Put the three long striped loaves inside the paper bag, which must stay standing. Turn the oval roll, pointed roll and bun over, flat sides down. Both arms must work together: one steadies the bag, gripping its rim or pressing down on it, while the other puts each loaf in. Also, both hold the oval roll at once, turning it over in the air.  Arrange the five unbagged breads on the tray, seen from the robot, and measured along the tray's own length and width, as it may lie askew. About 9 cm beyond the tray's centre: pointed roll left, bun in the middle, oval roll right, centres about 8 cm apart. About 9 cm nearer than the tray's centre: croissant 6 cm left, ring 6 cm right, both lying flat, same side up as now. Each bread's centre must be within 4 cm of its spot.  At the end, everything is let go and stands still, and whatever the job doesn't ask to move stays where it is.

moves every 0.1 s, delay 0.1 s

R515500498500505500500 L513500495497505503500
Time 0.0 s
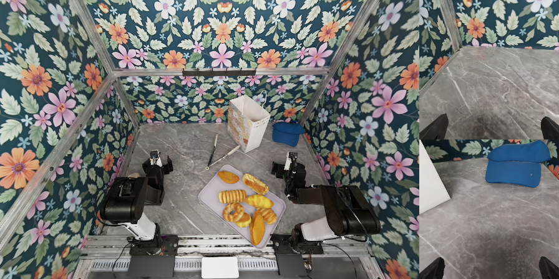C551 R597701369511546588599504485094 L429691373480523595598506520095

R530500495500509500500 L526499490494510506500
R536500494500511500500 L530498488494511507500
R539500492500512500500 L535497487493513509500
R538500492500512500500 L536502486491514510500
R536500492500511500500 L532505486490513509500
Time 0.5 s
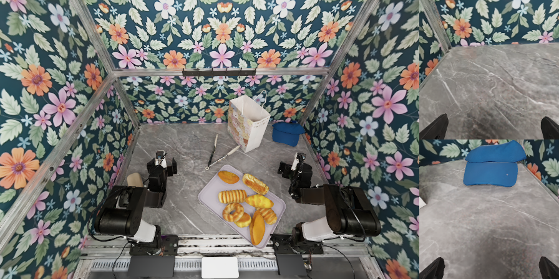C551 R611701367524546585596504471094 L440689369490527596599513506095

R522500495500507500500 L534505484490514510500
R508500498 L537506482489515511500
L532505485490513510500
L532503485490513511500
L534502486490514511500
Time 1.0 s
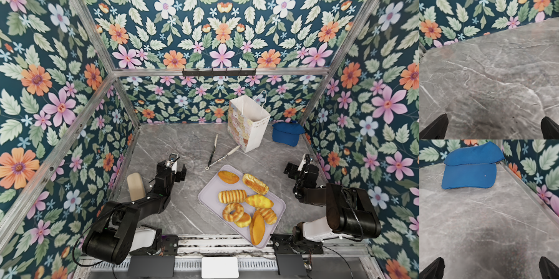C551 R617701366530546584594504465094 L454691363505538592596523486095

L530498489492512510500
L530495489493512510495
L532496487492513511495
L527495489494511510500
L529494488493512510500
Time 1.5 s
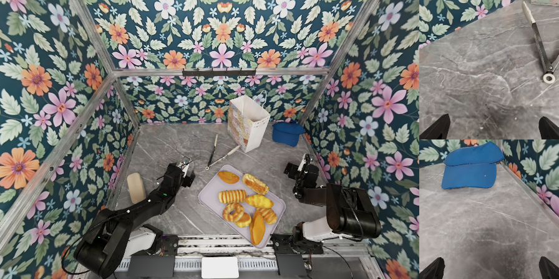C551 R617701366530546584594504465094 L469691357519549585588530463091

L530494487492512511500
L527493489494511509500
L528493488494512510500
L529496485493512511500
L526496487494511510500
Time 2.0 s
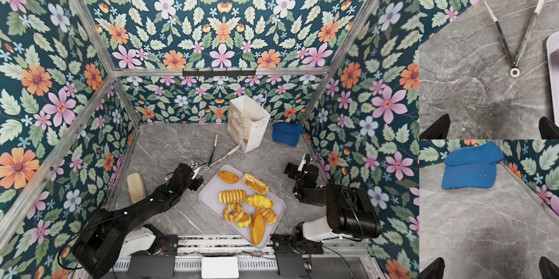C551 R617701366530546584594504465094 L481690352527559576577534446091

L528496487493512510500
L529499485492513512500
L526498487493511510500
L528497485493513510500
L529498483492514511500
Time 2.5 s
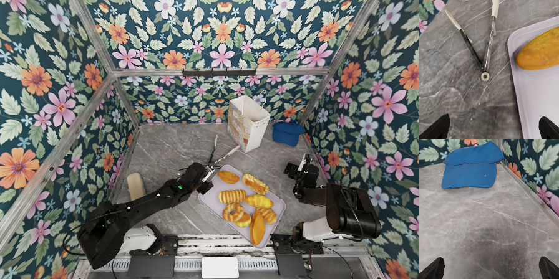C551 R617701366530546584594504465094 L493689347532569565563536431091

L526499485493512510500
L530498484492513510495
L531500481491514511495
L527499484492513509500
L529499482491514509500
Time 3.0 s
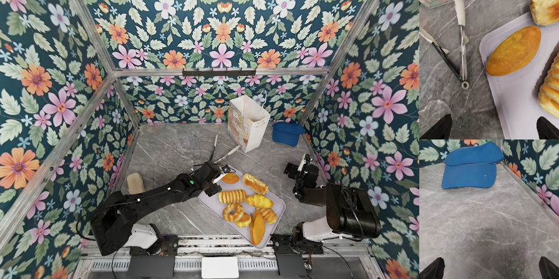C551 R617701366530546584594504465094 L507689342534578553546535418087

L530501480491515510500
L528500482492513509500
L530501480491515510500
L530501479490515511500
L527501482492514510500
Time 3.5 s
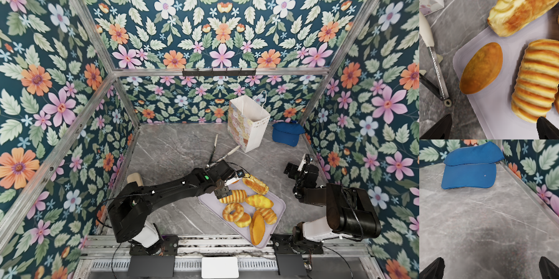C551 R617701366530546584593504465094 L519689337533586539528531409087

L528502478491515510500
L528503476490516511500
L525502480491514510500
L527503478490515511500
L527504475490516512500
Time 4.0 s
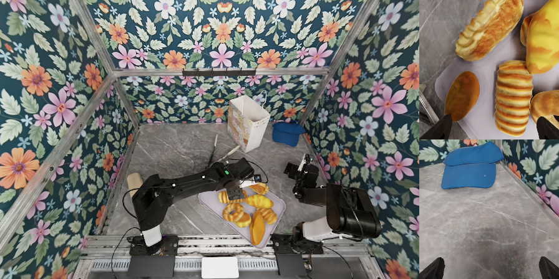C551 R617701366530546584593504465094 L533689331531592526509524403087

L524504478491514511500
L524505475490515512500
L520505475490515512500
L521504477490514512500
L508505480492511510500
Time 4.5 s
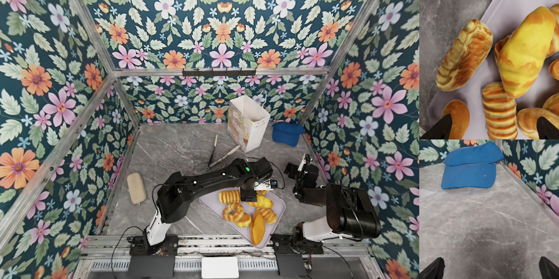C551 R617701366530546584593504465094 L548690327526596513491516402087

L503505480492509510495
L501504482493508510495
L506502484493508508500
L505504483494508508500
L500505483494507508500
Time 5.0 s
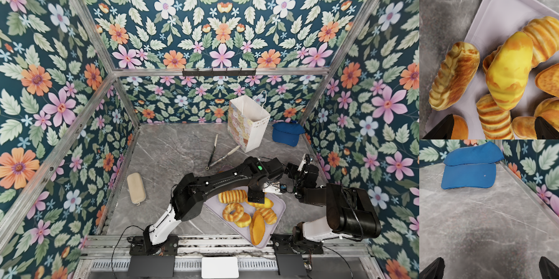C551 R617701366530546584593504465094 L553690324522597506481510402082

L499504485494506508500
L499504486494506507500
L500503487495506507500
L499504486495506507500
L497504486495505506500
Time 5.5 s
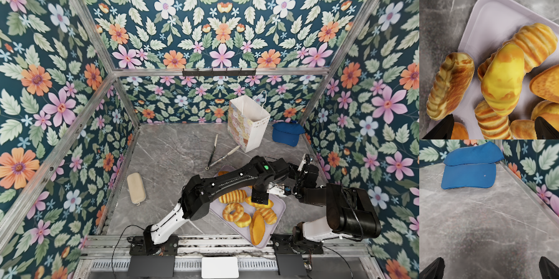C551 R617701366530546584593504465094 L557690322519598503476507403082

L493504487495504506500
L491504488496503506500
L493503490497502505500
L494503491497502504500
L495503491497502504500
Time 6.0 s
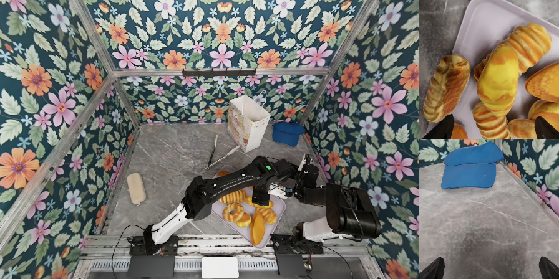C551 R617701366530546584593504465094 L556691321516599501474505403082

L496503493497501503500
L497502495
L498501497
hold
hold
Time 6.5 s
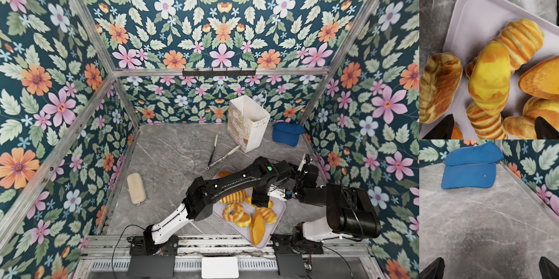C551 R617701366530546584593504465094 L555691319514599498473501404082

hold
hold
L502515502500496500500
L503530503499493501500
L503532503499492501500
L505533504499491500500
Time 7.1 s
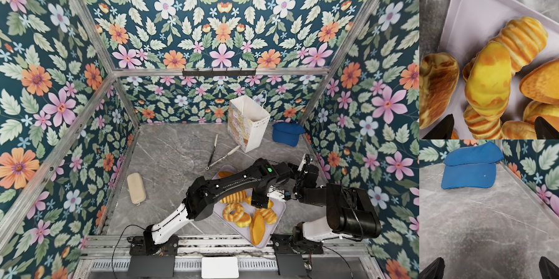C551 R617701366530546584593504465094 L555697319511599497476499403082

L507534506500490498500
L506532505500492498500
L505528504500494499500
L506516505501495498495
L504508504501496498495
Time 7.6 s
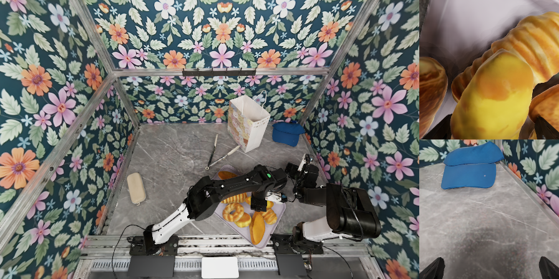C551 R617701366530546584593504465094 L556707319512599497482499402080

L501505503501497499494
L499505502500497500494
L499504502500497500494
L498504502500498500494
L498503502500498500494
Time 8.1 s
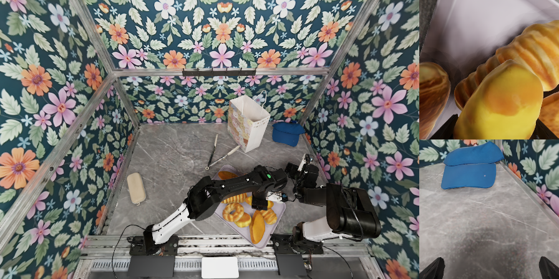C551 R617701366530546584593504465094 L557708320513599497483500401070

L499501502500499500494
L500498502500499500494
L500498502501499499494
L500497502501499500494
L500498502501500500494
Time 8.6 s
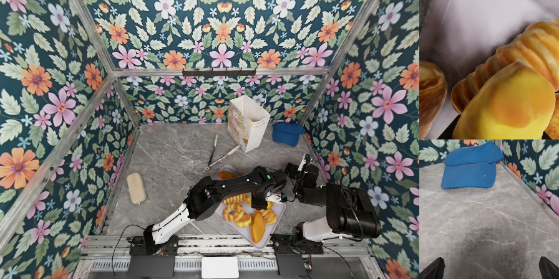C551 R617701366530546584593504465094 L557709320512599497484499401060

L500497502501500500494
L500497502501500500494
L500497501501500500494
L500497501501500500494
L500497501500500500494
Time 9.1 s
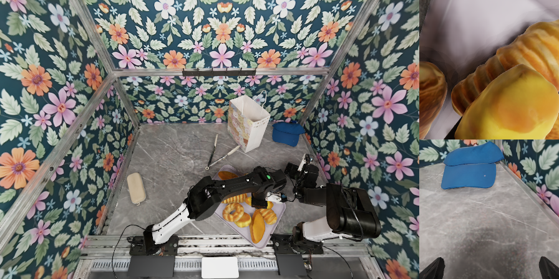C551 R617701366530546584593504465094 L557709320512599497484499401052

L500497502500500500494
L500497501500500500495
L500499500500501500495
L498477500500501500507
L497453500
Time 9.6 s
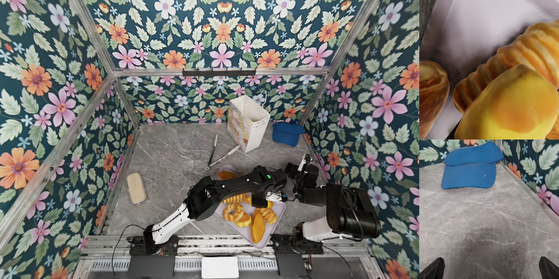C551 R617701366530546584593504465094 L557708320512599497485499401051

L498457500
L496476498
L489502495498501506500
L490506496498501505500
L495505499
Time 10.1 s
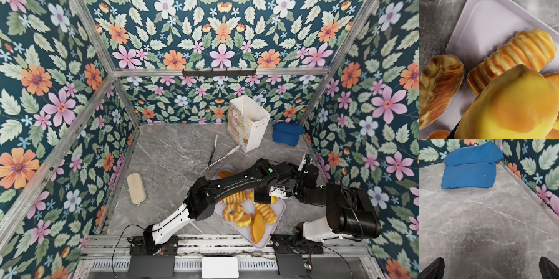C551 R617701366530546584593504465094 L557695320514599498485500401051

L498505500
L499505499
L499505499
L499505499
L499505499
L499505499
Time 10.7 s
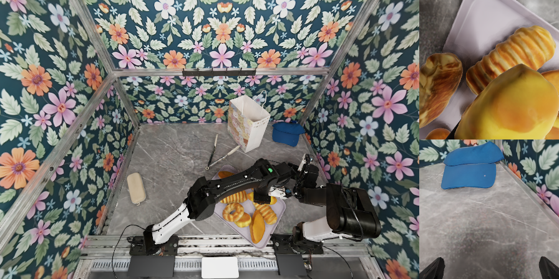C551 R617701366530546584593504465094 L557696320514599498484500401051

L499504499
L500502500
hold
hold
hold
